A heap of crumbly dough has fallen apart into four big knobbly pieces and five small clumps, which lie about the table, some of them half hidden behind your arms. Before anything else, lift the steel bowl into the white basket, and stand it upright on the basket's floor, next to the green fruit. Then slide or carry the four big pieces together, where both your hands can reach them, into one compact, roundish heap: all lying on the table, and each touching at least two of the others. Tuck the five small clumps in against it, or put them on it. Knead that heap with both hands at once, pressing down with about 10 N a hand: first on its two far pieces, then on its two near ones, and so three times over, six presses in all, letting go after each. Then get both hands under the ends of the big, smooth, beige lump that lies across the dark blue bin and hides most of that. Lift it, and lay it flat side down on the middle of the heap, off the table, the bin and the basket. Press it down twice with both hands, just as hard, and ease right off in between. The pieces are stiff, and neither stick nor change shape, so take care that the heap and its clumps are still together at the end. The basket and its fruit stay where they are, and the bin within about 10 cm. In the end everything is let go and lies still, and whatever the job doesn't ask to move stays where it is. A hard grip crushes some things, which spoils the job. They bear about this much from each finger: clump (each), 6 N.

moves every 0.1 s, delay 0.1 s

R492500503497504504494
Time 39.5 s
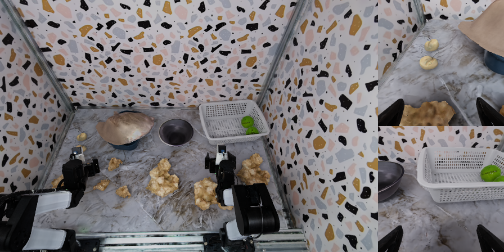C551 R543708377496530595600494506090 L386710367467545583594512532091

R485500505494507508494
R471498511488515516488
R463495516484522522488
R458497517479530528488
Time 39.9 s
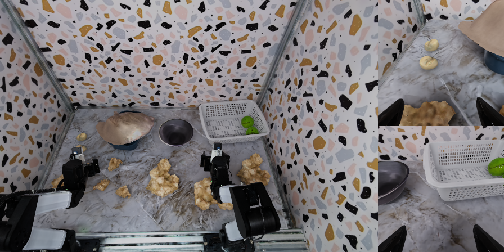C551 R532707381497538593600506501075 L386710367467545583594512532091

R461505513474535530488
R464518508468538530488
R466525503465538529488
R468525499466537527488
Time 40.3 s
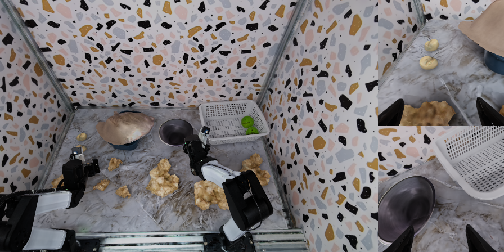C551 R512702391504558582589535471058 L386710367467545583594512532091

R470523495468535525493
R480521490473529519500
R486519487478522515500
R496516484484515508500
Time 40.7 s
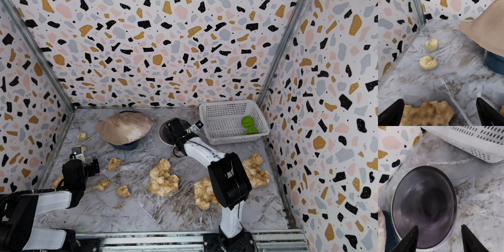C551 R500704394507576564567544440051 L386710367467545583594512532091

R500512486489509503500
R501509489493505500500
R501506493496503499500
R500504496497502499500
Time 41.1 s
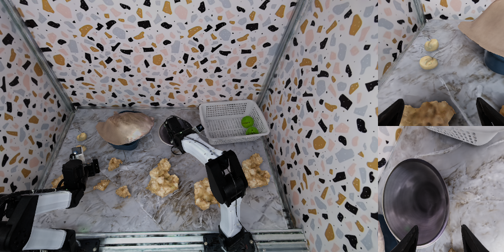C551 R501706391509581558561541432051 L386710367467545583594512532091

R499503497
R500503498
R500502498
hold
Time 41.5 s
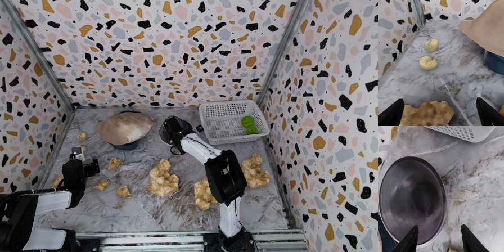C551 R500707390510582556560540431051 L386710367467545583594512532091

hold
hold
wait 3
R502510508
R503520514
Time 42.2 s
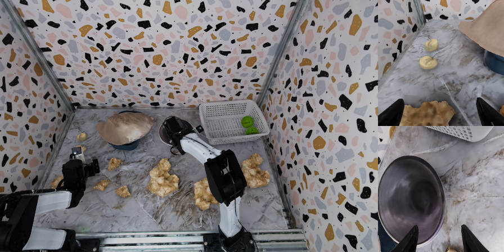C551 R500707390510583555560539431051 L386710367467545583594512532091

R503530521
R504534525
R504527524503499501500
R503519522503498502500
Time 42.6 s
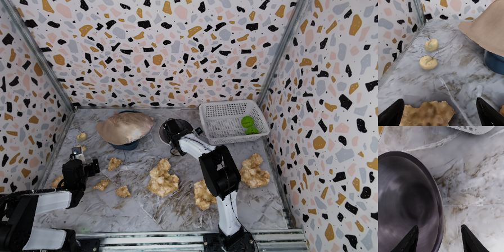C551 R501718395512584554560537429051 L386710367467545583594512532091

R499508515503497502500
R499503509502497502500
R498500506502498502500
R499499504
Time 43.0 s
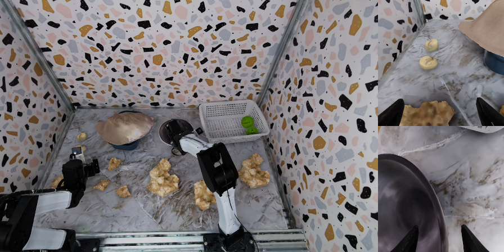C551 R501720398511583555560539430051 L386710367467545583594512532091

R500500503
R500500502
R501501502500498500494
R501501500500499500494
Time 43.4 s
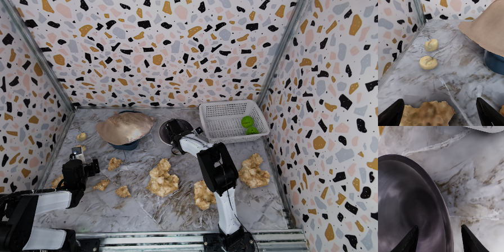C551 R501720399510582557560540431049 L386710367467545583594512532091

R501502499499499500488
R501502498499499500488
R501502498499500500488
R502502498500500499488
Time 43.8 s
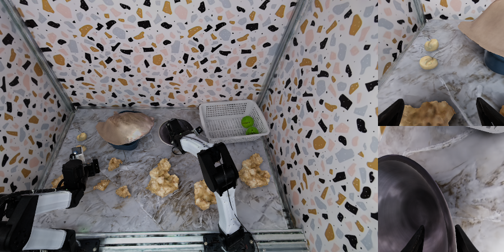C551 R501720399509582556561540432032 L386710367467545583594512532091

R501500499500500499488
R501500499500500500488
R500498500500500500488
R500498500500500500490
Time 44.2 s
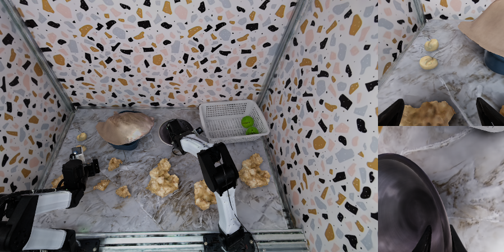C551 R501721399509582556561540431014 L386710367467545583594512532091

R500498500500500500492
R499498500500500500494
R500498500500500500495
R500498500500500500495
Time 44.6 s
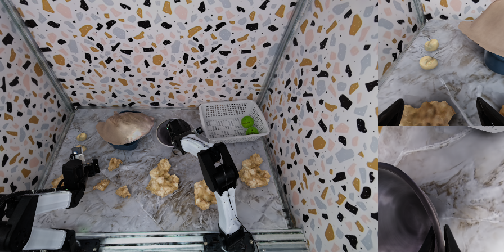C551 R501721399509582556561540431009 L386710367467545583594512532091

R500498500500500500495
R500486499500500500504
R500473499
R502452500
R504433503502499501500
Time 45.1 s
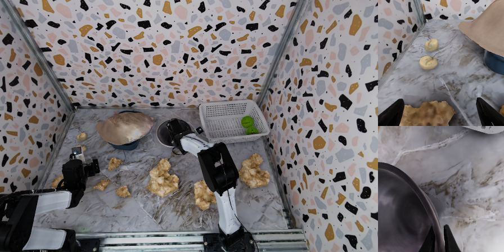C551 R502720397511585552562535430009 L386710367467545583594512532091

R517416511505494502500
R531407518507490504500
R551411523507484504500
R561420526506479503500
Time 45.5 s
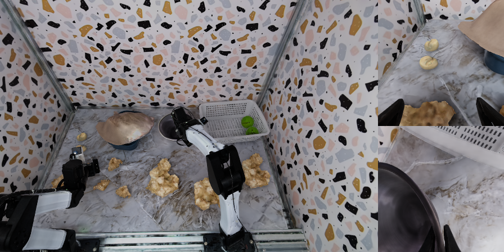C551 R511699401507585553566536434009 L386710367467545583594512532091

R564433525505473502500
R562440525504468501500
R560449525505463502500
R559458528505461502500
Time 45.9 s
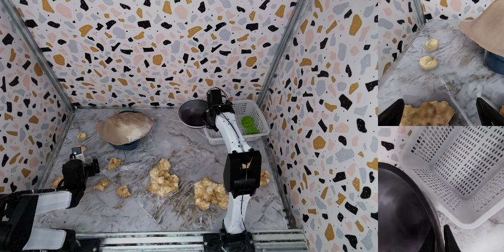C551 R539681409497584554578536448009 L386710367467545583594512532091

R558490528503460502500
R556517525500460502500
R544540518499463502500
R534548515500466504500
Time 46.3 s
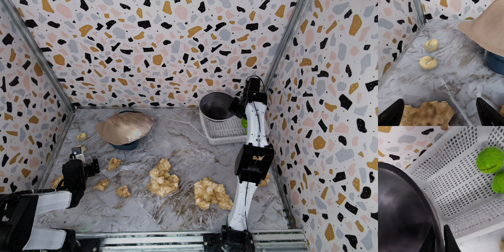C551 R567683419482585550590535472009 L386710367467545583594512532091

R517537510502472505500
R505521512505477505500
R493502509507483505500
R488490507508489506500
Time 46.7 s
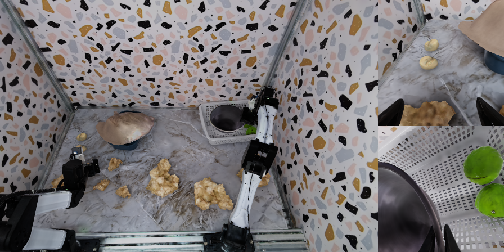C551 R576697420474587542593534489009 L386710367467545583594512532091

R487486505507493506500
R489487506506495506500
R489487506506496506500
R490487506506497506500
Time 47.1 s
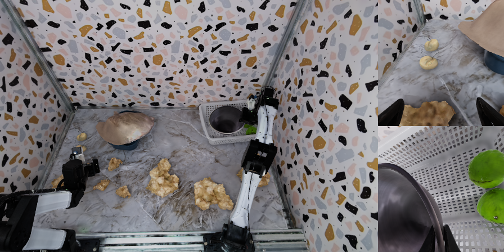C551 R575697420471586542594535494008 L386710367467545583594512532091

R491489505505498506500
R494491505504499504500
R496492504503499503500
R498494503
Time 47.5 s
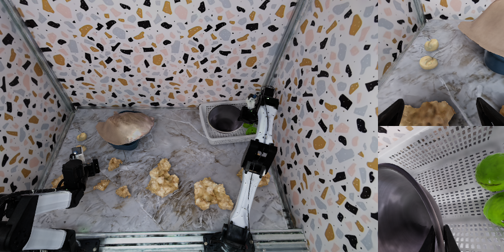C551 R573695421466583544592539497008 L386710367467545583594512532091

R500495502
hold
R501504499
R500504499
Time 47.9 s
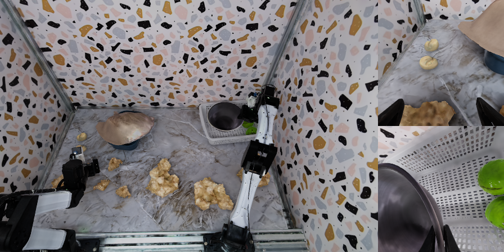C551 R573693422466582546592540498008 L386710367467545583594512532091

R500504499
R501504499
R501503499
R501503499
R500503499
R501504499
R501504499
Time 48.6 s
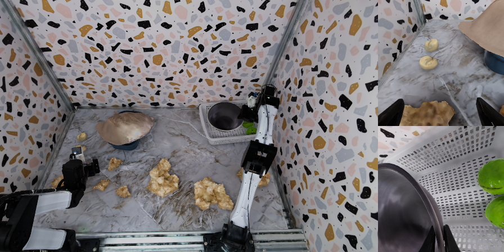C551 R573693422465582545592540498008 L386710367467545583594512532091

R503515505499502501500
R505526511498504503500
R507539517498506504500
R508546521498507505500
R507544522500505504500
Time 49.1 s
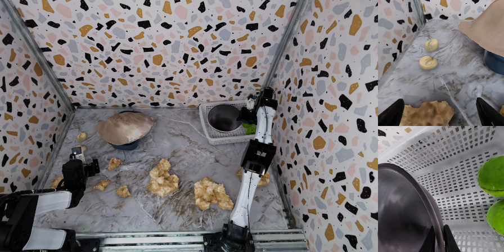C551 R573703424465583543591542493008 L386710367467545583594512532091

R507540522502504502500
R505531519503503501500
R504523516504502501500
R503516511504501501500
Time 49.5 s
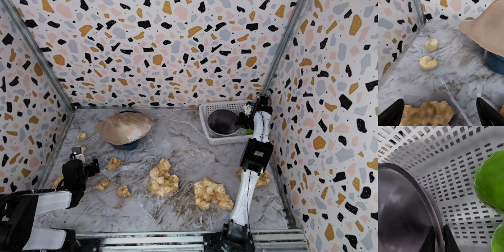C551 R575716429465583543590543490008 L386710367467545583594512532091

R502514508504501501500
R501510505
R501503504
R504500503501501497500
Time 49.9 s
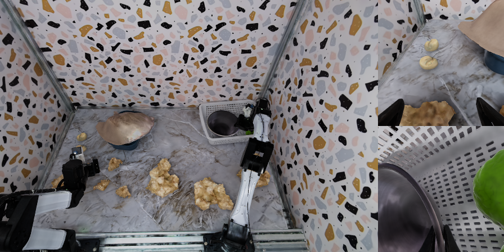C551 R575720430461580545587548490008 L386710367467545583594512532091

R504499503501501495500
R504498503501501495500
R505498503501501495500
R504499503501501495523
R504498503501500495523
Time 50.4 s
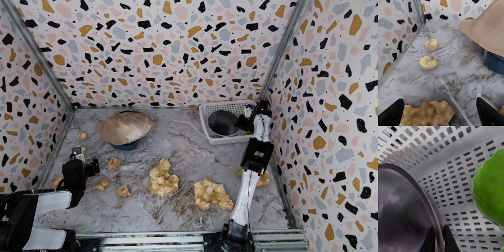C551 R575720430463581546588546490016 L386710367467545583594512532091

R503498501501500497514
R501498498
R500497498
R499497497
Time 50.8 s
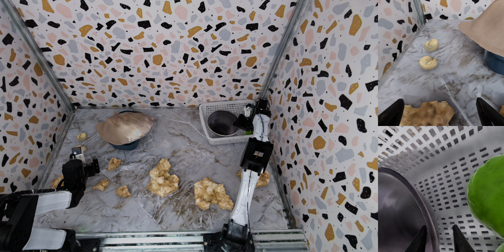C551 R576721431466582546589544490030 L386710367467545583594512532091

R503485493500499497500
R507476488500499493500
R512462482501500489500
R516453478502500485500
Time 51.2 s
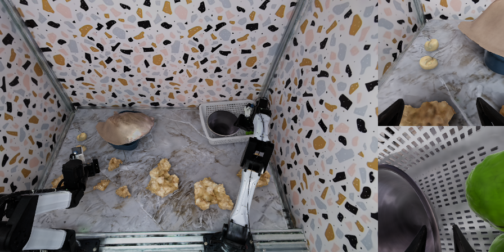C551 R577716429469583546592539490030 L386710367467545583594512532091

R510444475505500483500
R504439474508500482500
R491438473508501484500
R480435477509503485500
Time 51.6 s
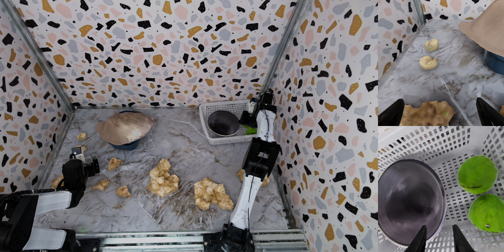C551 R579697419483585551597524491030 L386710367467545583594512532091

R456457476503506490500
R440482471497511495500
R431506467491516499540
R432518466489520501540
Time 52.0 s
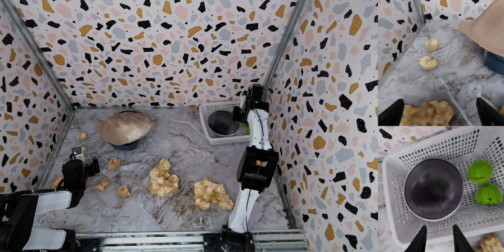C551 R558684409492585552598515491050 L386710367467545583594512532091

R436519466489522501540 L499501499497506501500
R439516465490524501521 L499501499493512502500
R439514463490525501511 L498502497486525505500
R438515460489525500500 L499501497482535507500
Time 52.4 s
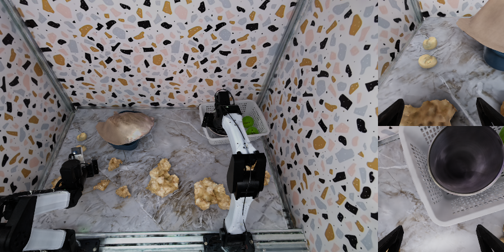C551 R532689398497590544596515477090 L384711366472549582596514524091

R438517458488526500500 L503502497477545508500
R440518457487526499500 L511508494473552508500
R441521460487526498500 L516514488470557508500
R440526463487526498500 L518520482468558507500
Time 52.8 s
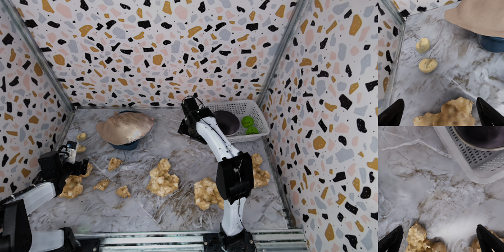C551 R507690385501593536591514462090 L379707369496564577595525484091

R441536461486526497500 L519524476466558505500
R443540460485525496500 L518521471466558504500
R452548465487523495500 L517517469468555503500
R461553471489521495500 L515514465469552503500
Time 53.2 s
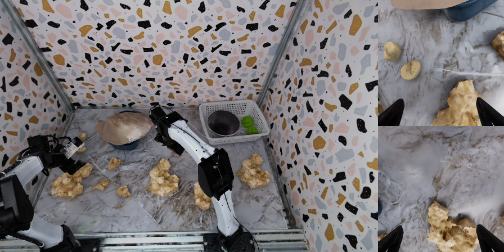C551 R482699374505597525584510447090 L379711369521585549571521433091

R479551479491518495500 L515512464473543501500
R489545487494514496500 L513509465477534499500
R497530494496510497500 L512507469483522498500
R503521498497508497500 L511504474488513497500
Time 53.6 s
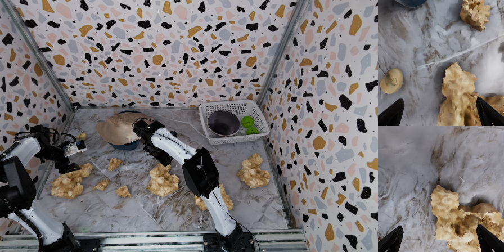C551 R475709369509598519578505437090 L379713364530592524543509410091

R505519498496505496500 L510503480491508497500
R506519497496504495500 L509502485493505497500
R506519496496503495500 L508502488494503497500
R506518497496503495500 L507501490494502497500
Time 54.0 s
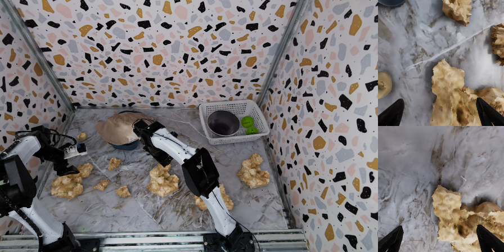C551 R474710369508598519576506435090 L380714361532593519538506408091

R506516497496503495500 L506501492495502498500
R504510498497502497500 L504501495497501498500
R503502498 L502501497
R502497499
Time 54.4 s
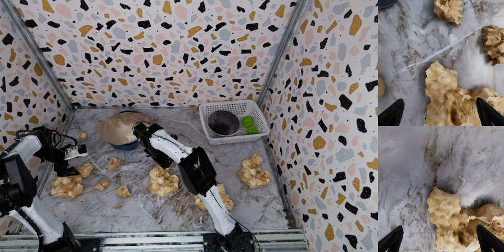C551 R475715369512598516575501434090 L381714359533593515537502407091

R502496499
R501496500
R500496500
R500496501
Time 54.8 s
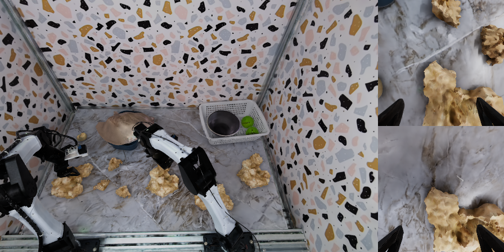C551 R475715368513598515575500433090 L381714359534593514537501407091

R500496501
R499496502
R499496502
R499496502
R499497501
R500498501
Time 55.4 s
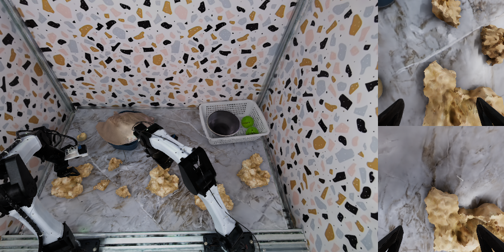C551 R475714368512598515575501433090 L381714359534593514537501407091

R500498501
R500498501
R500498501
R500498500
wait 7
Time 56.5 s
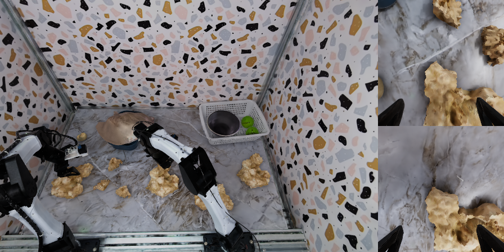C551 R475714368512598515575501433090 L381714359534593515537502407091

hold
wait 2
R502508500
R505514500500499499500
R506524501
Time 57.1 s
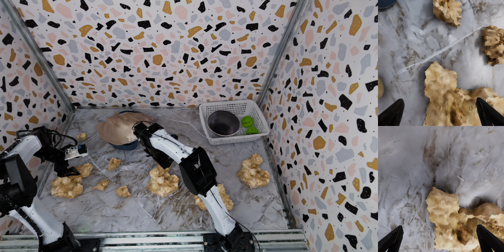C551 R476715368512598515575501433090 L381714359534593515537502407091

R506531503
R503532506
R501532507
R499528507
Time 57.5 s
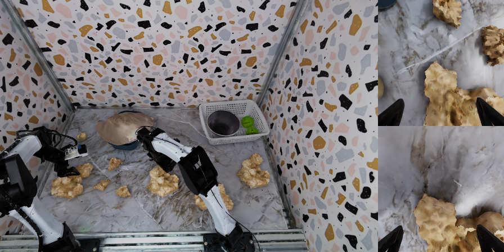C551 R478722368513598515574501433090 L381714359534593515537502407091

R499527506
R500522504
R501519502
R503518500498499497500
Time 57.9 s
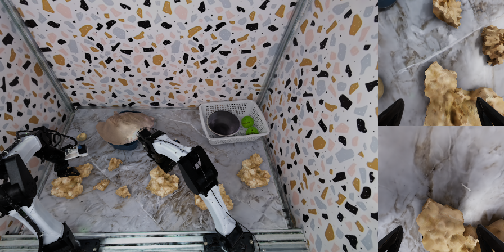C551 R477725370510598518574504433090 L381714359534593515537502407091

R504518499498499497500
R504518499497499497500
R505517498497499497500
R504513498498499497460
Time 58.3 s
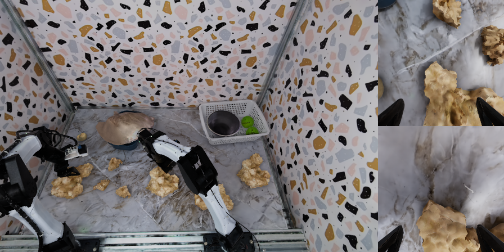C551 R477728370511598516575503434090 L381714359534593515537501407091

R502506499499499498460
R500500500500499500460
R499499501500500500460
R499499501500500500460
